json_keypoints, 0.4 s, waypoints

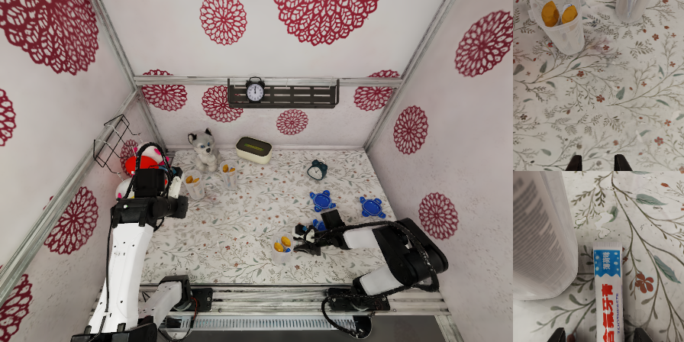R 199 -116 20, 9 77 -64, 99 -13 -3, 40. L 240 301 261, 56 -8 -82, -15 -99 0, 21. Camera -130 53 879, 64 0 -77, 0 -100 0
{"right": {"points": [188.9, -207.9, 95.8, 169.2, -111.8, 20.4, 229.1, -119.8, 18.7]}, "left": {"points": [172.8, 310.4, 360.2, 237.3, 280.7, 261.4, 243.2, 321.1, 261.5]}}

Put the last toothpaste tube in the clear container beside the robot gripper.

{"right": {"points": [191.7, -207.7, 92.0, 174.4, -112.2, 15.1, 235.3, -121.4, 14.6]}, "left": {"points": [173.0, 310.6, 360.5, 237.5, 281.3, 261.6, 243.4, 320.7, 261.8]}}
